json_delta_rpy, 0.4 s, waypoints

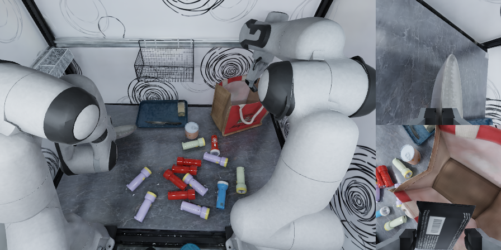R 608 -370 306, -24 14 -96, 80 -53 -28, 48. L 413 305 133, 51 25 -82, 81 17 56, 5. Camera -112 -72 878, 63 1 -78, 1 -100 0

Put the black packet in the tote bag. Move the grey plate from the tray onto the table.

{"right": {"position": {"x": 19.0, "y": 27.7, "z": -100.0}, "rotation": {"roll": 2.0, "pitch": -0.7, "yaw": -1.5}, "grip": 0.05}, "left": {"position": {"x": -31.4, "y": -6.3, "z": -64.5}, "rotation": {"roll": -3.0, "pitch": 14.6, "yaw": 0.0}, "grip": 0.00}}
